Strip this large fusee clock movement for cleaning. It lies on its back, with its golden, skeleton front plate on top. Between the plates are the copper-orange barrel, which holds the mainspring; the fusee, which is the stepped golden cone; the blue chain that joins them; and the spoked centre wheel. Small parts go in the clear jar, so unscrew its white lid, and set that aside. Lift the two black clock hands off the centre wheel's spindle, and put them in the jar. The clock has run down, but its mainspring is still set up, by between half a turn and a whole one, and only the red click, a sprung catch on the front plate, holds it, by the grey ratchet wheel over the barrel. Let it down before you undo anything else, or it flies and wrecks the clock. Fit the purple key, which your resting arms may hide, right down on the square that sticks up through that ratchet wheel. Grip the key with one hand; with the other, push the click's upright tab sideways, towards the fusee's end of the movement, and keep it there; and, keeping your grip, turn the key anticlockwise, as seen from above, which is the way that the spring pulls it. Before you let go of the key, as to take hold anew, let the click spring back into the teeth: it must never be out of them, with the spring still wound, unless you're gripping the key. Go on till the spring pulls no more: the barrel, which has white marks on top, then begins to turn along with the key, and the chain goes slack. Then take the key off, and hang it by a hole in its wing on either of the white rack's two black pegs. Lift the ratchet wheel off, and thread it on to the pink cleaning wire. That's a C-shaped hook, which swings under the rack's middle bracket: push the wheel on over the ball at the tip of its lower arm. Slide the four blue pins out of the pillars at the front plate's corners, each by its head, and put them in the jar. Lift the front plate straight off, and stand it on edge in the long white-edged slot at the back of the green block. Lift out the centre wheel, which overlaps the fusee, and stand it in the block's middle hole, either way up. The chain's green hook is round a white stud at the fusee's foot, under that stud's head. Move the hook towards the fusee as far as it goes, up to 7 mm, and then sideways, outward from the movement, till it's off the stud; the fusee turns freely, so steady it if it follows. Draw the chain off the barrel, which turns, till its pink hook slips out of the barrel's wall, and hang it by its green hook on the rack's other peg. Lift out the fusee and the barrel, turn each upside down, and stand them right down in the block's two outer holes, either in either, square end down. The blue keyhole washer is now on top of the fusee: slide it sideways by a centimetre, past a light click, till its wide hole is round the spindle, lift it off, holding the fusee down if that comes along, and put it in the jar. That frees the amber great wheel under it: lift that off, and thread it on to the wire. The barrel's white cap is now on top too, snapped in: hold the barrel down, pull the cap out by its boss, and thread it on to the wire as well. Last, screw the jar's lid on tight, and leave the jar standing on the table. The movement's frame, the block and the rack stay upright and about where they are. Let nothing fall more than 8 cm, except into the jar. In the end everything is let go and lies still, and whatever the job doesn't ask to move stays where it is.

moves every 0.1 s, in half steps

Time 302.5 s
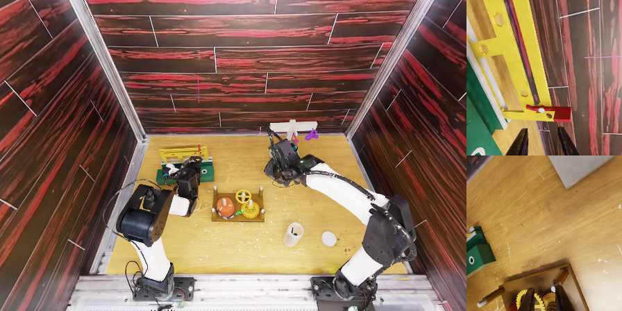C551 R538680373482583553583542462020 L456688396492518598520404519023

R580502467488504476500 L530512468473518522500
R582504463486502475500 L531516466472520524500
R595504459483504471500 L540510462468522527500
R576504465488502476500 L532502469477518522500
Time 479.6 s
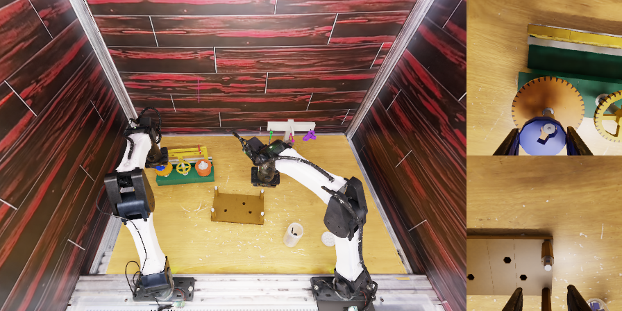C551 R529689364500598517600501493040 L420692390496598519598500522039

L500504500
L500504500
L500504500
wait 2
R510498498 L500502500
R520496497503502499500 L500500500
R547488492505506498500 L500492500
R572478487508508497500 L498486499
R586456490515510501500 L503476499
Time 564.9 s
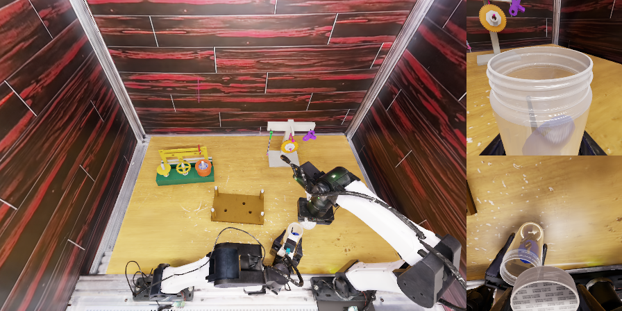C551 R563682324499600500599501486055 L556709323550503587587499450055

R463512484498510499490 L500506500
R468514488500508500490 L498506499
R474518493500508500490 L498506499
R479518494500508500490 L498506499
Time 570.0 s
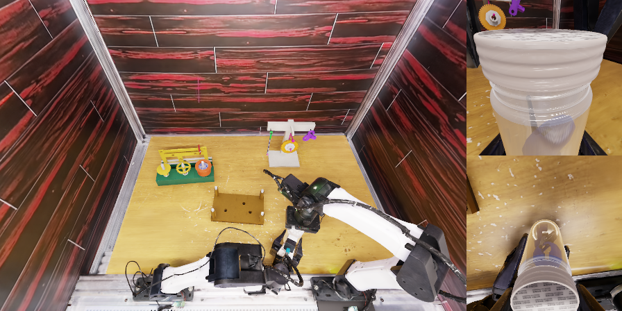C551 R555691321499600500598501482055 L556709323550503587587499450055

R500514500
R500514500
R500512500
R500510500
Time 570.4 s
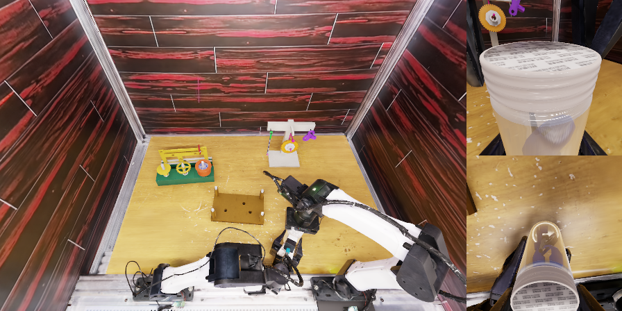C551 R555693321499600500598501482055 L556709323550503587587499450055

R500506500
R500504500
hold
hold
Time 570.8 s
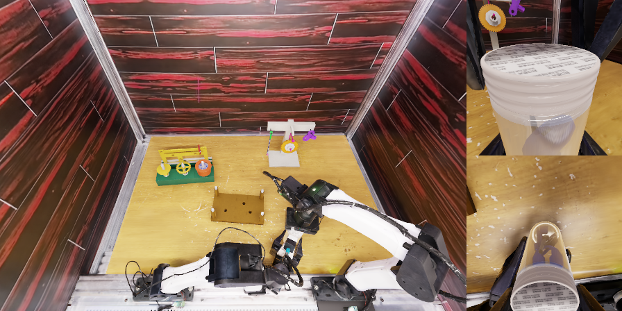C551 R555693321499600500598501482055 L556709323550503587587499450055

R500502500500526500505
R500502500500550500500
R500502500500572500500
R500502500500582500500
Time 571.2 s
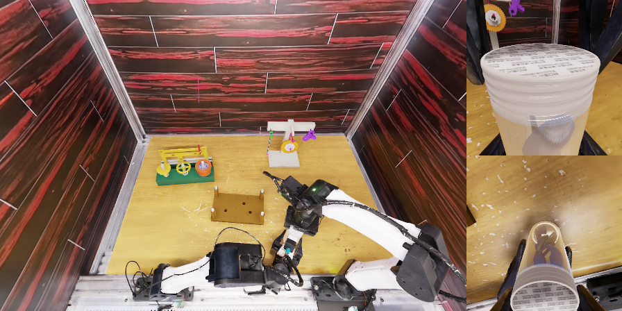C551 R555694321499600500593501463055 L556709323550504586587499450055

R500502500500588500500
R500502500500590500500
R500502500500568500500
R500502500500544500500
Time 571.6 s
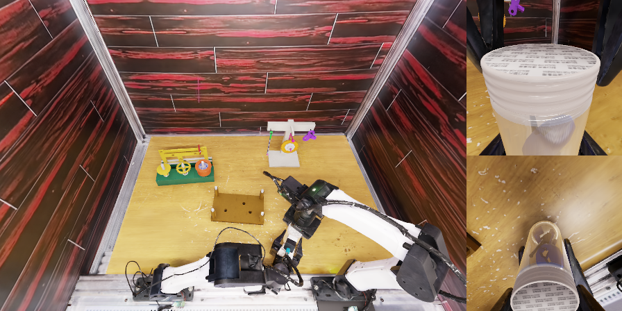C551 R555694321500600500574500433055 L556709323550504586587499450055

R500502500500524500500
R500502500500514500500
R500502500500510500500
R500502500500506500500
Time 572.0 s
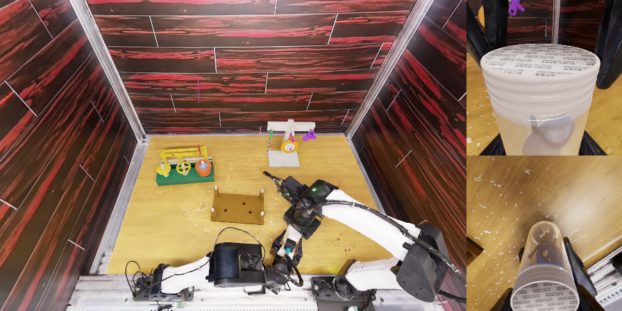C551 R555694321500600500569500428055 L556709323550504586587499450055

hold
hold
hold
hold
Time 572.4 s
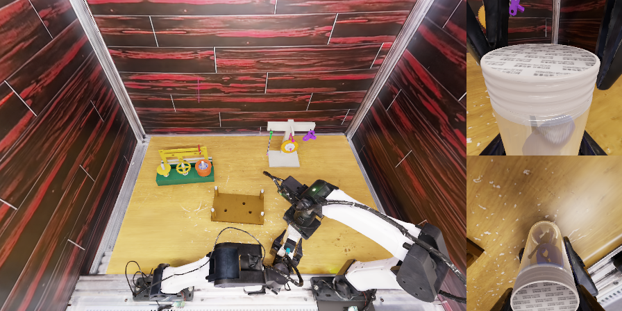C551 R555694321500600500568500427055 L556709323550504586587499450055

hold
R500502500500500500514
R500502500500500500512
R500500500500500500508
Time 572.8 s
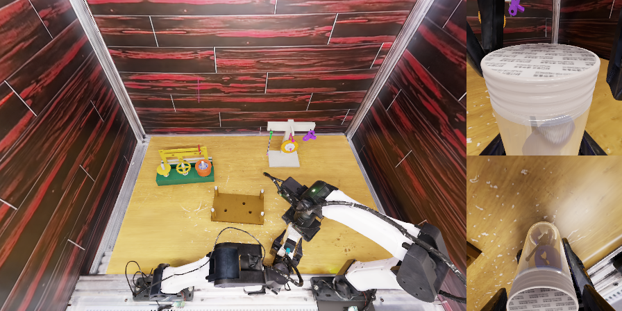C551 R555695321500600500568500427067 L556709323550503586587499450055

R496494503
R497494501
R499494502
R499494502500462500500
R497494501500426500500
R497494501500396500500
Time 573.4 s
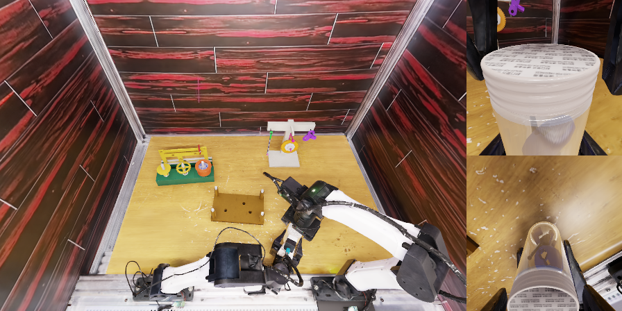C551 R555694321500600500579500439067 L556709323550503586587499450055

R499494502501380498500
R499496502500406500500
R499496502500438500500
R499496502500466500495
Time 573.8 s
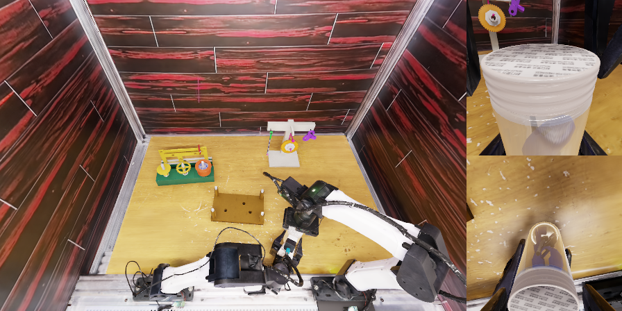C551 R555694321499600500597501475066 L556709323550503586587499450055

R499496502500482500495
R499496502500490500490
R499496502500492500490
R499496502500496500490
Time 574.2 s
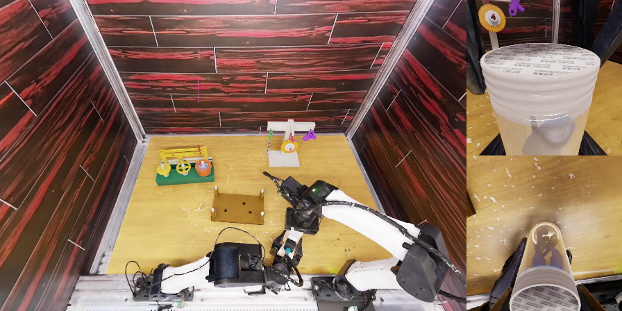C551 R555694321499600500598501481055 L556709323550503586587499450055

R500498500500498500490
R500498500500500500495
R500498500500500500495
R500498500500526500495
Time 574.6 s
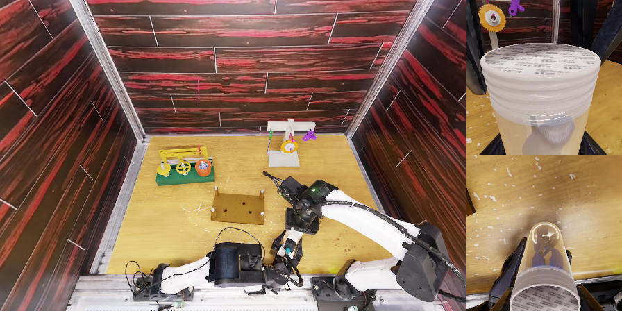C551 R555694321499600500598501481055 L556709323550503586587499450055

R500498500500550500505
R500498500500572500500
R500498500500584500500
R500498500500590500500
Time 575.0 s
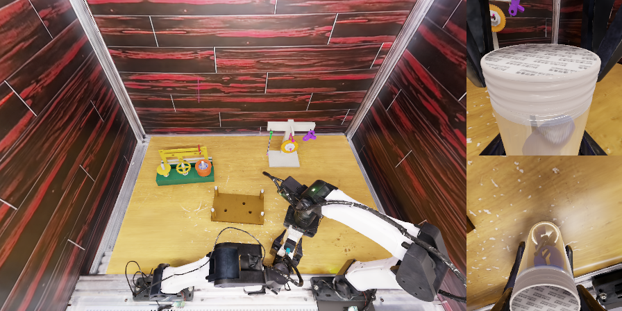C551 R555694321499600500589500454055 L556709323550503586587499450055

R500498500500592500500
R500498500500568500500
R500498500500546500500
R500498500502526501500
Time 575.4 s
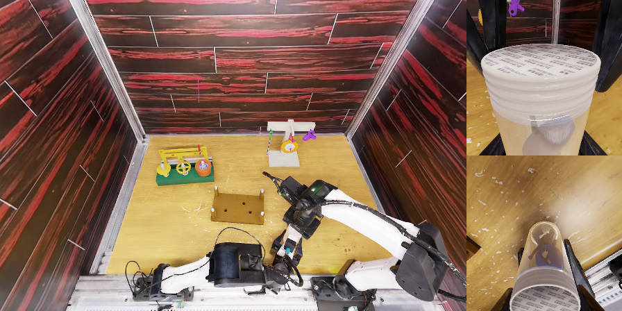C551 R555694321500600500573500431055 L556709323550503586586499450055

R500498500502518501500
R500498500502512501514
R500498500502510501513
R500498500502506501508
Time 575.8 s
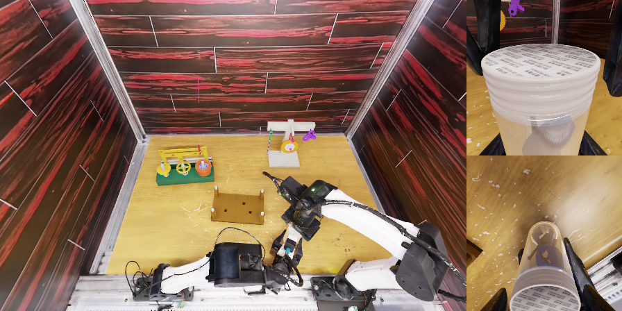C551 R555694321500600500568500427067 L556709323550503586586499450055

hold
hold
hold
R500498500500462500500
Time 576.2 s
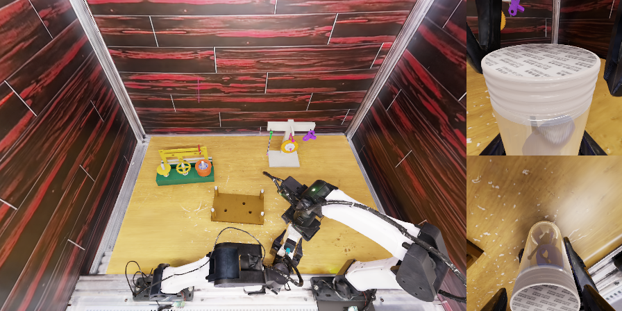C551 R555694321500600500568500427067 L556709323550503586586499450055

R500500500500424500500
R500500500501394498500
R500500500501378498500
R500500500501406498500
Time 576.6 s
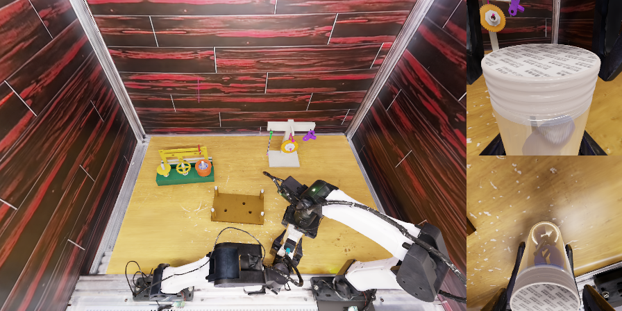C551 R555694321499600500592501461067 L556709323550503586586499450055

R500500500500438500500
R500500500500466500495
R500500500500480500495
R500500500500488500490
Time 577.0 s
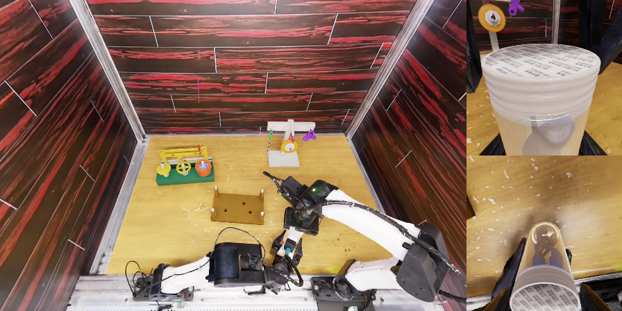C551 R555694321499600500598501478061 L556709323550503586586499450055

R500500500500490500490
R500500500500494500490
R500500500500496500490
R500500500500500500495
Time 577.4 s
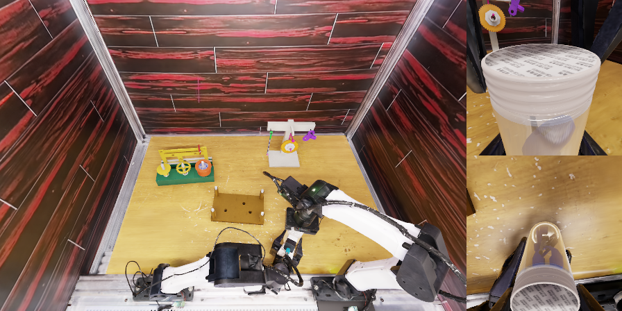C551 R555694321499600500598501482055 L556709323550503586586499450055

R500500500500500500495
R500500500500526500495
R500500500500550500505
R500500500500572500500
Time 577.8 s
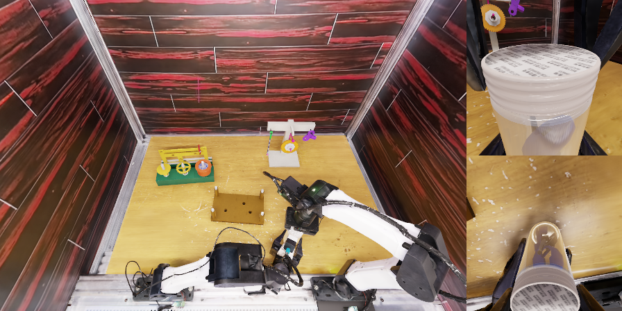C551 R555694321499600500596501472055 L556709323550503586586499450055

R500500500500584500500
R500500500500590500500
R500500500499594502500
R500500500499582502516
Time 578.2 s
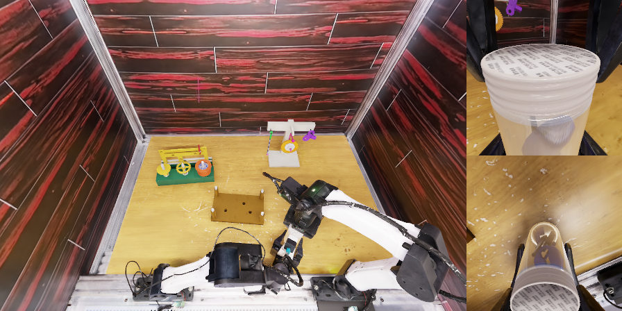C551 R556694321501600500582499443058 L557709323552504586586498448055

R495500502498574504516 L496502500
R495500502500558504510 L495502502
R495500502500542504500 L495502502
R495500502500530504500 L495502502
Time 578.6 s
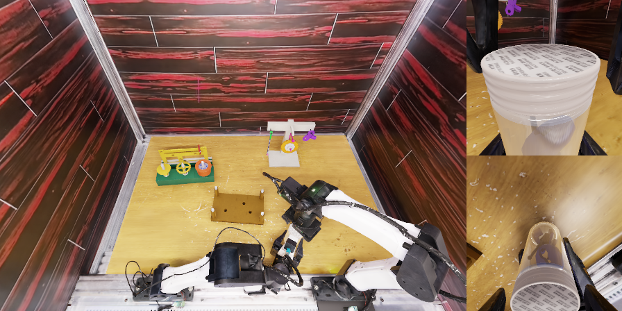C551 R556694321501600500566499425070 L557709323552504585586498448055

R495500502500520504500 L495502502
R495500502500514504500 L494502504
R495500502500510504500 L494502504
R495502502498508504500 L494502504
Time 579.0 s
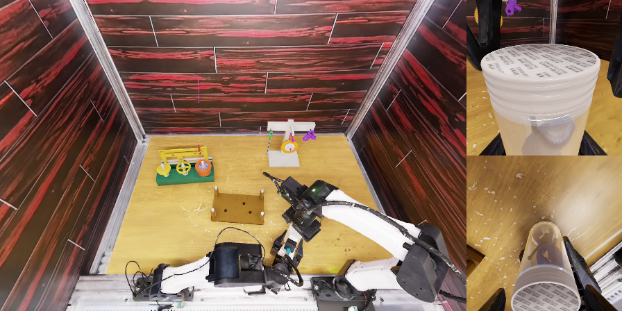C551 R556694321501600500562500421070 L557709323552504585586498448055

R495502502499506502500 L495502502
L495502502
L495502502
L494502504
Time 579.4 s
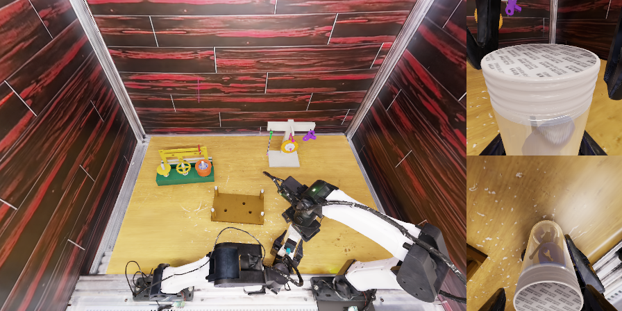C551 R555694321500600500559500420070 L557709323552504585586498448055

L494502504
L494502504
L494502504
L495502502
R500496500 L495502502
R502490501 L495502502
R503476499 L494504504
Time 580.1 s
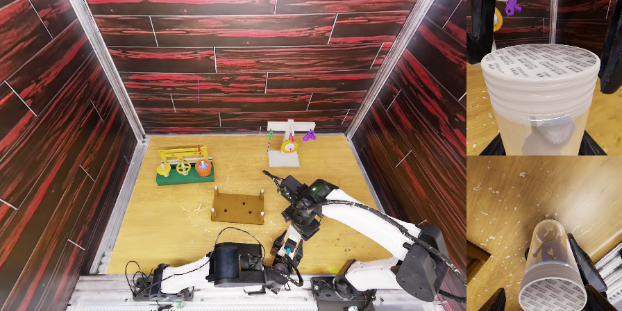C551 R554693322499600501559501420070 L557709323552503586586498448055

R505464496 L494504504
R506448492 L494504504
R506438492 L495506502
R511442488496498495500 L495506502501496503524
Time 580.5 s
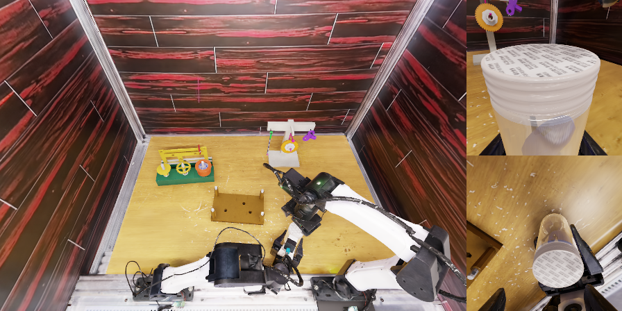C551 R553684323497600504559505420070 L557709323552504586586498448056

R515450483494498495500 L495506502501496503524
R518470482490498493500 L493502496501498503521
R516480481490500493500 L496482491
R514494485492498494500 L488478480
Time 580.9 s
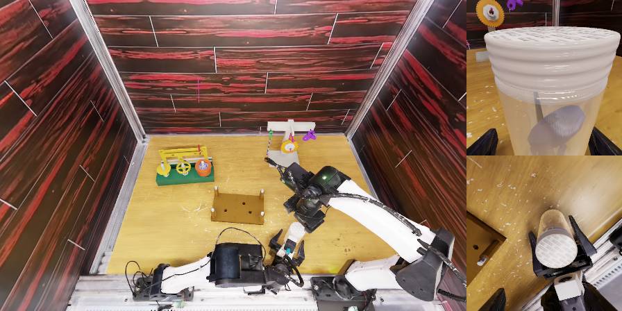C551 R554678323497600503559504420070 L555712323550506587587501450077

R514500487494498495500 L482474466
R510502489496498495500 L480468452
R509502491 L483462446501504494500
R508502493 L489456452501504489500
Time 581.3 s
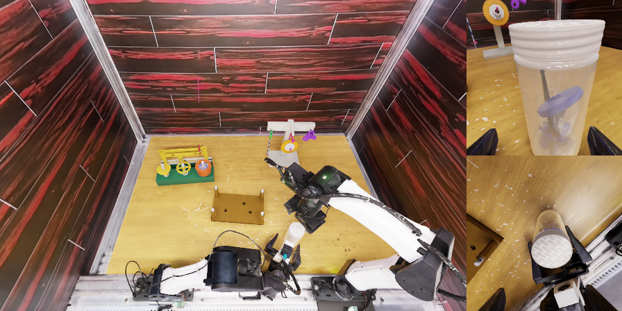C551 R554677322498600502559502420070 L551713318549508587587505451077

R508502493 L497456462502504487500
R507502495 L500450469501502485500
R505502496 L502448474500502482500
R504502497 L501446471500502482500
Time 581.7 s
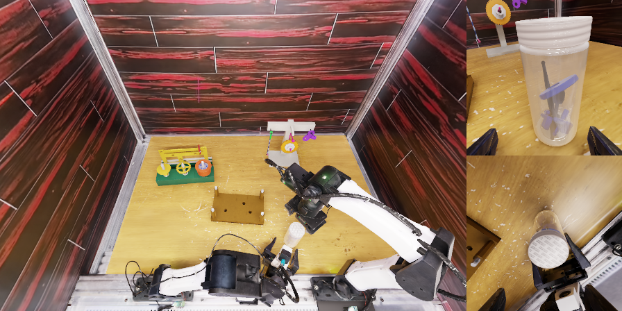C551 R555677321499600501560501420070 L548713315548508587587506452077

L504444471499504484500
L506444471501506485500
L508442471501508485500
L515440467500508482500
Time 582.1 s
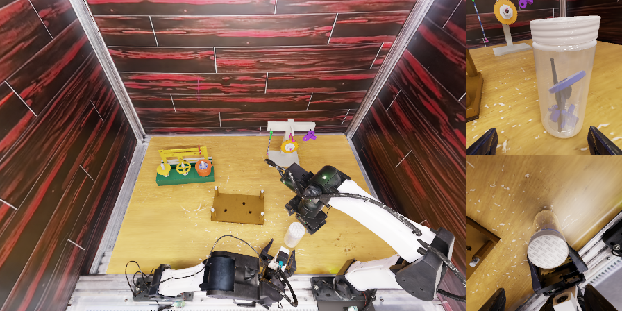C551 R555677321499600500560501420070 L545712314545508589589507455077

L519440467500510482500
L523440469500512482500
L527442469498514481500
L529442470499514479500
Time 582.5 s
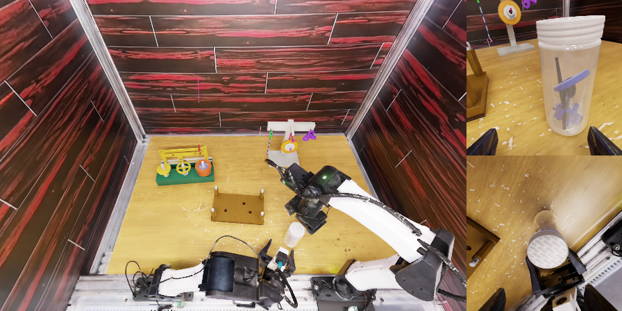C551 R555678321499600500560501420070 L544712314543508590590508456077

L529442470499514479500
L529442470499516479500
L529444470499514479500
L527448478499512479500
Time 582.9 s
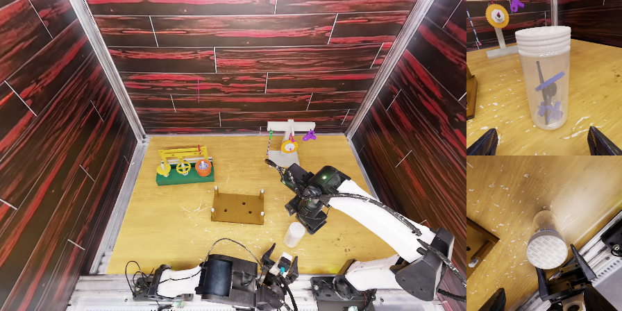C551 R555678321500600500560500420070 L548709308551508586585507448077

L512460508498500481500
L500474522498494486500
L497484523498492490500
L497490514499494493500
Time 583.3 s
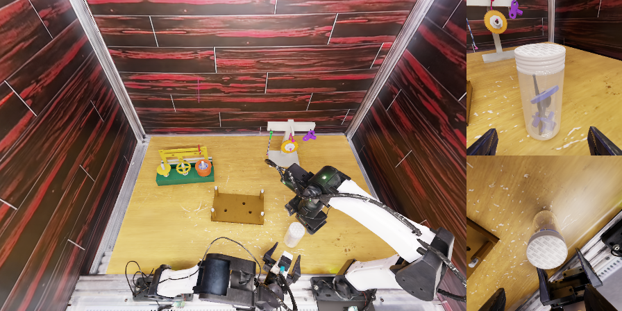C551 R555678321500600500560500420070 L549706309552505585585502448077

L499494506500496496500
L499496502
hold
L497502501
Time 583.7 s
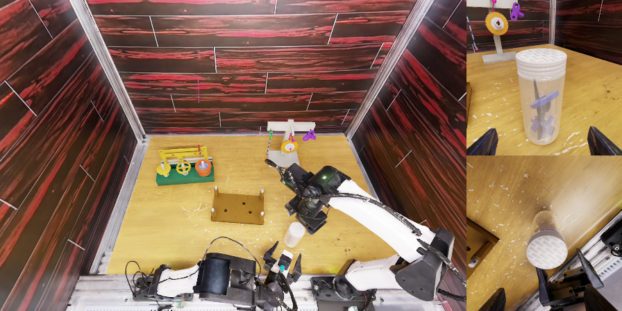C551 R555678321500600500560500420070 L549705309551504586586500448077

hold
L497502501
L497502501
hold
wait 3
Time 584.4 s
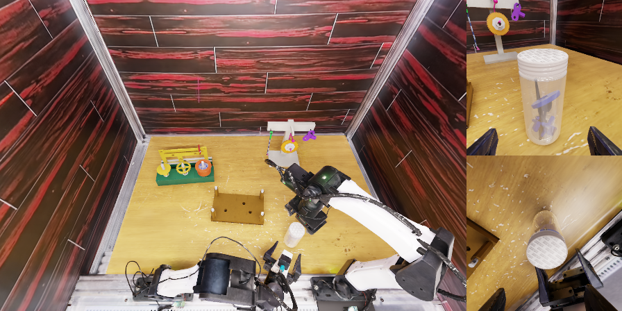C551 R555678321500600500560500420070 L549705309551504586586500449077

hold
hold
hold
hold
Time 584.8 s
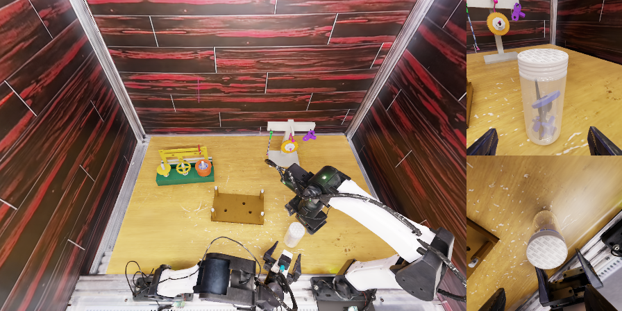C551 R555678321500600500560500420070 L549705309551504586586500449077

hold
hold
hold
hold
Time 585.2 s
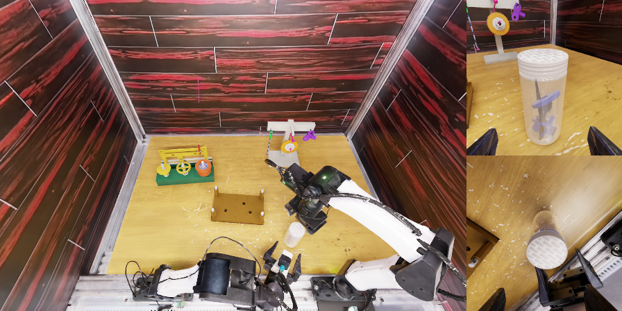C551 R555678321500600500560500420070 L549705309551504586586500449078

hold
hold
hold
hold
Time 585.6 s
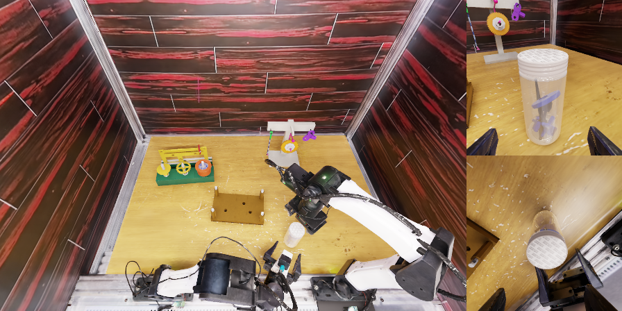C551 R555678321500600500560500420070 L549705309551504586586500449078

done
